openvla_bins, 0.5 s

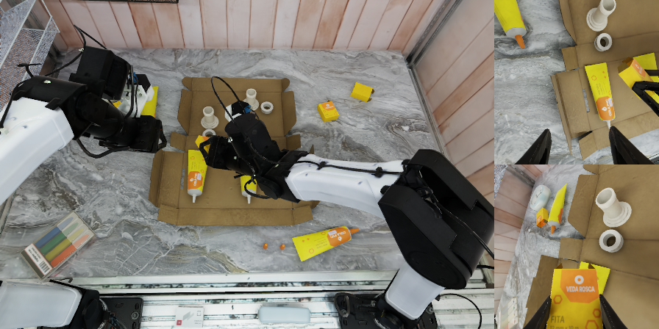R -84 -38 698, -65 -22 73, 72 11 68, 42. L -205 -47 634, 21 16 96, 97 8 -22, 57. Camera 702, 3 -45 -89

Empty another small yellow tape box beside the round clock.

120 132 122 129 113 127 112 136 111 123 75 153 83 154
